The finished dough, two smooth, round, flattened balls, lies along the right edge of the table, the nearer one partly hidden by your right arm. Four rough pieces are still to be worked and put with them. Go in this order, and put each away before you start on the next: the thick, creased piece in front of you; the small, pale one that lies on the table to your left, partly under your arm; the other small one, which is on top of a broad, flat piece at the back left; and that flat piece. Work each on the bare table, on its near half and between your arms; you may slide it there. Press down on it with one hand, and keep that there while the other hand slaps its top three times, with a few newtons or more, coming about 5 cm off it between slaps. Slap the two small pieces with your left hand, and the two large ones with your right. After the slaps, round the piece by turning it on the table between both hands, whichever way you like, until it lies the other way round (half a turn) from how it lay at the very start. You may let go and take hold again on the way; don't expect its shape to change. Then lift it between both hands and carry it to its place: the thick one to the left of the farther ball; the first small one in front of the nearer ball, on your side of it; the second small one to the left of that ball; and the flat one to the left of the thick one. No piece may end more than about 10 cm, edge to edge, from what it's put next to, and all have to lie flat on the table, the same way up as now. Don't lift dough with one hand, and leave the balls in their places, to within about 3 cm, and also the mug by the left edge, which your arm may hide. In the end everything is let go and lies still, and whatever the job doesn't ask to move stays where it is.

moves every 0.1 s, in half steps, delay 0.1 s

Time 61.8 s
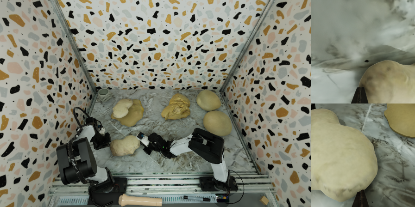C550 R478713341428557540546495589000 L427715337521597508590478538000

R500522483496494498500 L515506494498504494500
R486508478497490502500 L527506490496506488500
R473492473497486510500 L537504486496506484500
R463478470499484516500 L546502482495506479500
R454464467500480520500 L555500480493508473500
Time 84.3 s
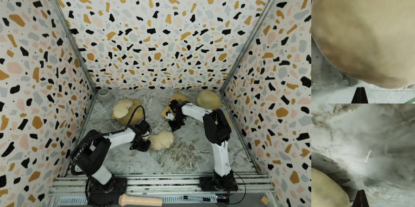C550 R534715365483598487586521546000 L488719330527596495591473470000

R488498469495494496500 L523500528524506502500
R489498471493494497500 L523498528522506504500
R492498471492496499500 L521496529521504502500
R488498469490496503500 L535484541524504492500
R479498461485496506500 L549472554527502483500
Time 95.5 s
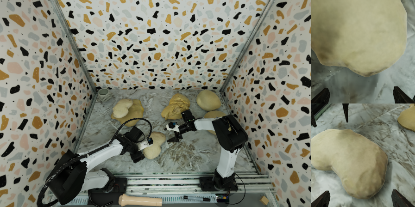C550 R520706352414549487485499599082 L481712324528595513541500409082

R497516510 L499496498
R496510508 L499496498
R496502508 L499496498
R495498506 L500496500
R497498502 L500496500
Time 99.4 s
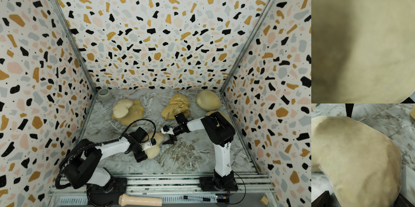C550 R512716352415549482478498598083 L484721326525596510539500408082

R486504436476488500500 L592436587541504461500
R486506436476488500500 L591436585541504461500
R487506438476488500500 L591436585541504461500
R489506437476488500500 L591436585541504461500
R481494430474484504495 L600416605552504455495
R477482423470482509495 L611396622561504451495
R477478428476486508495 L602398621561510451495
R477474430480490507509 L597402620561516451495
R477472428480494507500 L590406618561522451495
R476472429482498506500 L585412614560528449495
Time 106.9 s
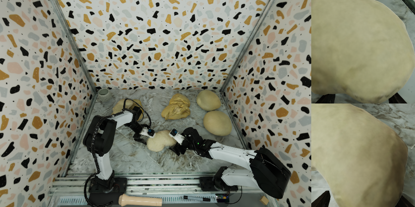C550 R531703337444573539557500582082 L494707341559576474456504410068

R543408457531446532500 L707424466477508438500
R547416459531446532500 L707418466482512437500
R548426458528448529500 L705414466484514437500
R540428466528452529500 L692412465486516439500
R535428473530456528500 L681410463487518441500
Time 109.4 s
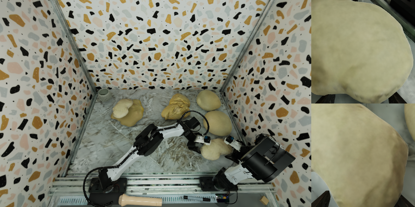C550 R617708326461587531561499579082 L581717330567562461451497413068

R443520482496496525500 L565452460506516456500
R449516480496496522500 L553472464503514466500
R463506483496496515500 L534498468498510480500
R479500485496496508500 L513524471492506496500
R505488489498498497500 L502514482492502499500
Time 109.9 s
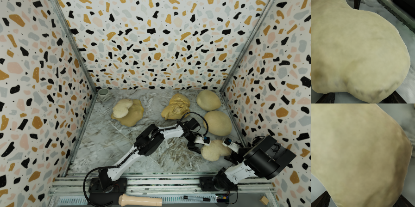C550 R619715326465588531561496579082 L582718331569561461452499412068

R531482495499502486500 L488506494492498503500
R525472487500508493500 L483498497494498502500
R518464477496512498500 L479492498496498501500
R506458471495512504500 L475480496494498502500
R494456467491510509500 L472470495495496504500
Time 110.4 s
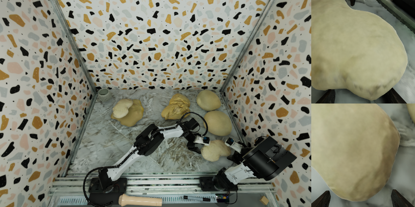C550 R623713326470590533563493577081 L581718331569561461452499412067

R490456473491508509500 L482456498497498500500
R491458477490506507500 L490442500
R489474481490504507500 L499450498501500494500
R484490482491504509500 L502462496503502493500
R486496483491504509500 L505470496503502493500
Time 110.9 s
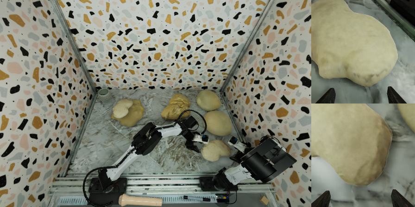C550 R624707324470590532567496575081 L578715332569562462453498412067

R486496483492502506500 L504474495503502493500
R486496483492502506500 L505474496503502493500
R486496483492502506500 L505474496503502493500
R486496483493502507500 L505474496503502493500
R487496485495500506500 L504476495503502493500
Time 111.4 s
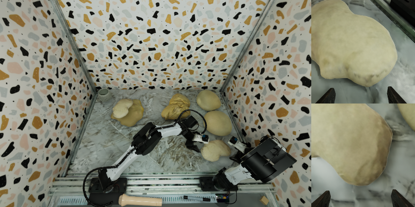C550 R624707324469590532567497574081 L578714332569561462453498412067

R488496487494500505500 L504482495
R493496490 L501492494
R495498494 L500504493
R500498497 L498510494
L498508494
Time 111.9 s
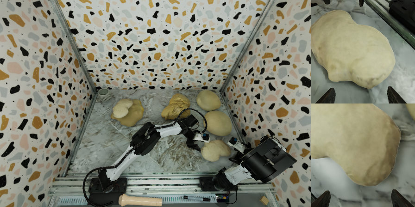C550 R622707322467590529567502574081 L579710332571560463453501412067

L500506497
L499506498
L500506500
L500506500
L500506500
L500506500
L500506500
L500506500
L500506500
L500504500
L500504500
L500504500
L500504500
L500504500
R497482502502502499505 L486490505500498503460
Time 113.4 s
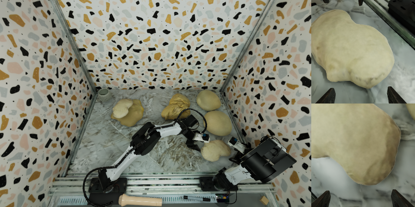C550 R622707322467590529568501574081 L579710332571560462453501412067

R492466503500506500500 L474476512500496503460
R462458515504498499500 L446460524502492503460
R428458527504490499514 L422440542505486504473
R396464550510474497500 L399420565509480499484
R379470565516464496494 L391414581512476496500
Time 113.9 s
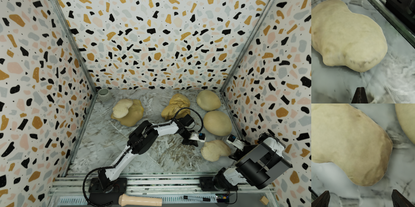C550 R618700325472591531564494577086 L571709334570561464456498410000

R370472576521458502486 L381430581512472499500
R370470586527458503492 L377450579511472502500
R365474597524460510500 L366464574509470506500
R360474603522462516500 L359468577509466509500
R361472608519470523500 L353468579507464510500
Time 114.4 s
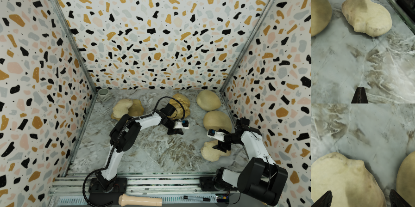C550 R590695339464589529531483593076 L546699350576562479473500404000

R360466611519474526500 L349470582507462510500
R360464606517480530500 L349474577505460511500
R357462603515484531500 L348482573504460512500
R357464603512488533500 L348484570501460512500
R355466600507490534500 L348486570501460512500
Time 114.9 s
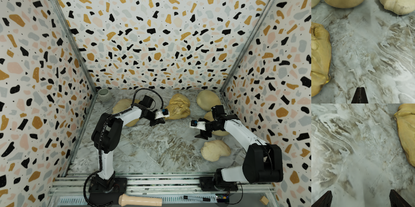C550 R564691355449582524513480597076 L517693368577564501499503400000

R352466599506494535500 L347486576499460513500
R351466598504494536500 L350486579499462513500
R349468594504496536500 L351492578497462512500
R347468593503496538500 L354494581497464512500
R346470591501496539500 L351506578494464512500
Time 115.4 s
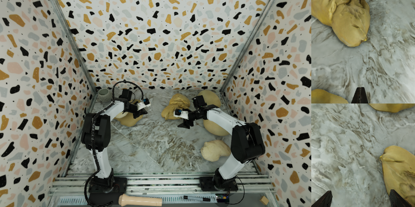C550 R537689372436574520510483598076 L487689387571566522526504404000

R345472590499498540500 L349518572489466513500
R344476588499498540500 L349522567487468512500
R343478584496498540500 L350518569488470511500
R344482581495496541500 L352520568488472511500
R347484578492496540500 L351524563487472509500
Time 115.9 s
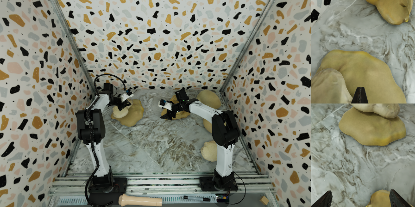C550 R510689388424563517512488599076 L457689405562569538548505412000

R358492573491496539500 L359532557485476511500
R365498566491496536500 L367536552484478509500
R385502553495494531500 L393538540485482506500
R400502545497494527500 L413538530484486504500
R425502532501494522500 L442538515485490503500
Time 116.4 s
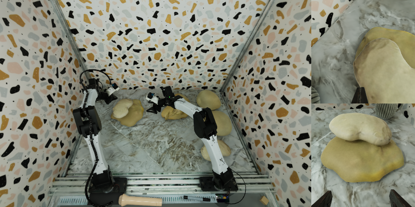C550 R487692403415551514514496599076 L430692421554571546560506420000

R443504524504494519500 L461536508485494503500
R465498510505494514500 L482526496487496502500
R479488508508496511500 L489514495491496501500
R481482504508496511500 L493510490491496501500
R482480503508496511500 L491508491492496503500
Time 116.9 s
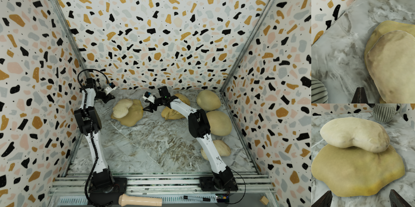C550 R481695407413548513514498599076 L425695424553572546562505422000

R482480503508496511500 L491510491492496503500
R482480503510496510500 L491510491492496503500
R481480501510494510500 L491510491492496503500
R482482503510494510500 L491510491492496503500
R482482503509496509500 L493508493494496502500
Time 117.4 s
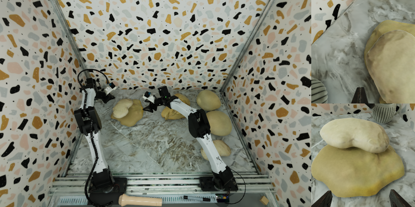C550 R481695407413547514514498599076 L425695424552572545562504422000

R484486502507496507500 L494506495494496502500
R488492501505498506500 L495504496
R492498499 L496502498
R497506500
R500512500
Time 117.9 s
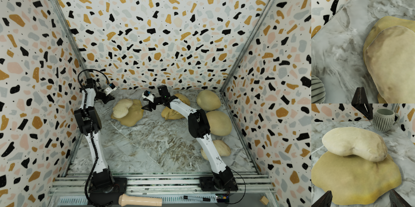C550 R479691408410542514513494599076 L425696423551574544563503422000

R502514499 L497498502
R502514499
R502508499
R502504499
R502504499
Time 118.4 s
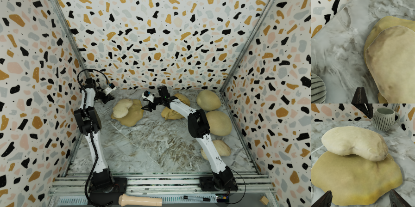C550 R479692408410542514513495599076 L424696423550574544563503423000

R502504499
R502504499
R502504499
R502502499
R502504499
R502504499
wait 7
R501498502 L508510497495502496500
R501496502 L514522495488502494500
R501496502 L515536494487502492500
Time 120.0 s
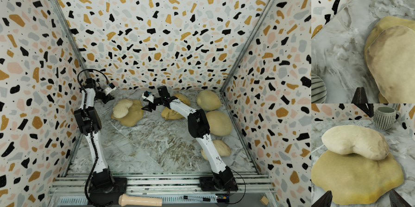C550 R479693408411543513513495599076 L424696424550574544563503423000

R500494503 L519544492484504492500
R500494503 L519556489484502492500
R500494503 L520562490487502492500
R500492503 L519558486488502494500
R498492504 L518558487488502494500
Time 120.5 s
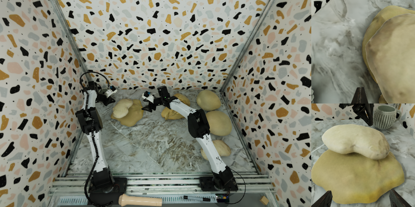C550 R479693407411543513513496599076 L424705423552576539564495423000

R498492504 L517548493492502496500
R498492504 L515540494492502496500
R498492504 L523512488494504499500
R498492504 L530488483
R500496503 L539490479493506497500
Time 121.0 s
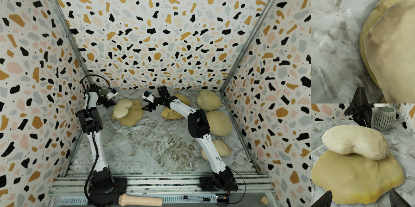C550 R479692407411543513513496599076 L425712422553577536563492423000

L544488478489508495500
L562466480498520494500
L581454476503528493500
L613450468509542491500
L646440456511554487500
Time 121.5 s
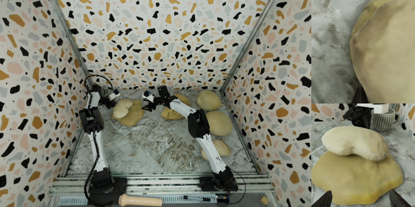C550 R479692408411543514513495599076 L429713421555577532560491420000

L678440453516568484500
L699442445518576480500
L682458445515572477500
L648482445514562478500
L603488458510546480500
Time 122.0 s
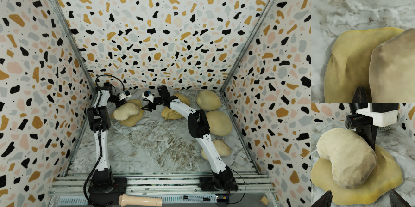C550 R479692408411543514513495599076 L452709419564573524528506404000

L571494469508532484500
L513490488510514497500
L466484505517500510500
L444490521519492513500
L434494535520490518500
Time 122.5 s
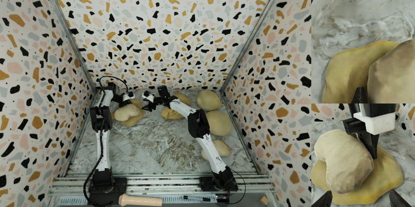C550 R479692408411543514513495599076 L458707419568569523517515403000

L439462524521492519500
L456428507520496518500
L468398476514504522500
R499502498 L469364453511508529500
R499502498501498502500 L456362438513512542500
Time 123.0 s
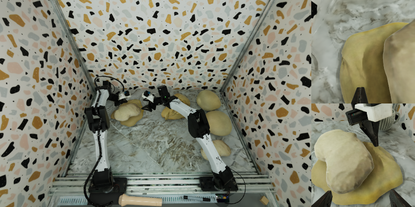C550 R479692408411543514513495599076 L448704422561573530519524405000

L444378432519516553500
R500506497498498501500 L435414416511522559500
R502510496 L433450403497526561500
R505486496500498500500 L441492402479524532500
R508462497502498503500 L453520398462522503500
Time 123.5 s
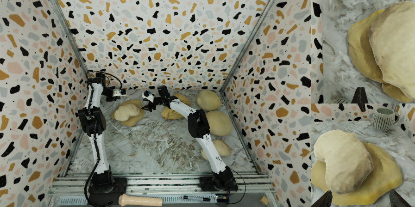C550 R479692408410542514513494599076 L439686413543584534503536407000

R509460499 L463540401458510476500
R506462498 L472558407456502460500
R499484496 L493566419460500462500
R495506496501496502500 L509560441468500469500
R496504495 L519534464482502481500
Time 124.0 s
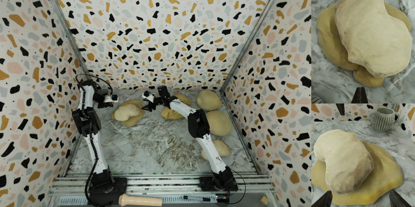C550 R479692408410542514513494599076 L427694399550585516502517401000

R498504494498498501500 L521510478490504490500
R499502496 L520498483494504492500
L518496484495504494500
L517496486495504494500
L518496484495504494500
